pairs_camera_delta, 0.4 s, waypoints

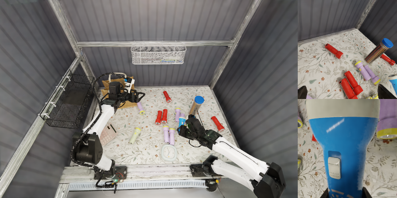R 214 214 822, -33 8 94, 88 38 28, 33. L -66 -40 820, 75 -23 61, 66 25 -71, 89. Camera 903, -1 -62 -78

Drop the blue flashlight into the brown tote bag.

R: position x=-44 y=-76 z=-18 rotation rx=+22.2 ry=-13.0 rz=-6.5 grip=-33 | L: position x=+37 y=+39 z=-26 rotation rx=+2.4 ry=+14.2 rz=+5.2 grip=+1
